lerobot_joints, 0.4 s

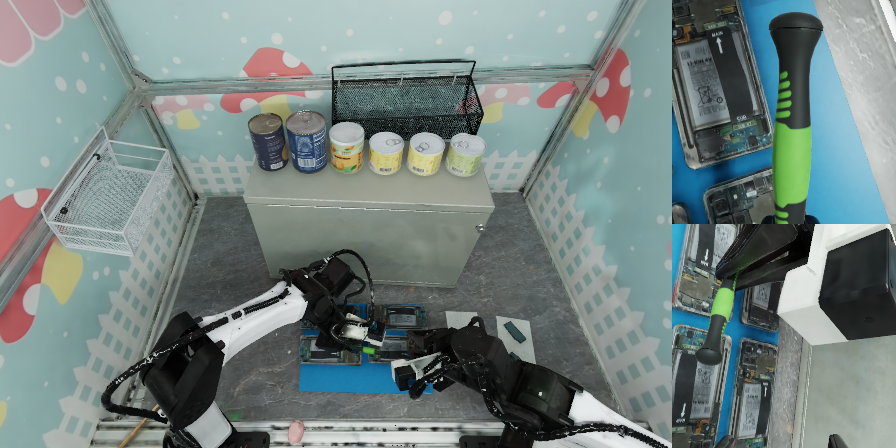R joints 55 41 35 -30 6 -60, 171 -99 190, 56 59 -59, 68 8 73, 41. L joints -43 96 68 -50 28 65, 198 21 101, -20 -48 -86, -94 33 3, 10. Camera -91 35 908, 62 3 -78, 2 -100 -3
{"right_j1.pos": 54.9, "right_j2.pos": 40.7, "right_j3.pos": 35.0, "right_j4.pos": -29.9, "right_j5.pos": 5.9, "right_j6.pos": -59.7, "right_grip.pos": 43, "left_j1.pos": -42.9, "left_j2.pos": 96.0, "left_j3.pos": 67.6, "left_j4.pos": -50.1, "left_j5.pos": 28.3, "left_j6.pos": 65.0, "left_grip.pos": 10}

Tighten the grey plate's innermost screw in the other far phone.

{"right_j1.pos": 56.6, "right_j2.pos": 42.3, "right_j3.pos": 36.1, "right_j4.pos": -27.9, "right_j5.pos": 2.3, "right_j6.pos": -79.0, "right_grip.pos": 43, "left_j1.pos": -37.3, "left_j2.pos": 100.1, "left_j3.pos": 74.9, "left_j4.pos": -59.7, "left_j5.pos": 40.0, "left_j6.pos": 81.4, "left_grip.pos": 0}
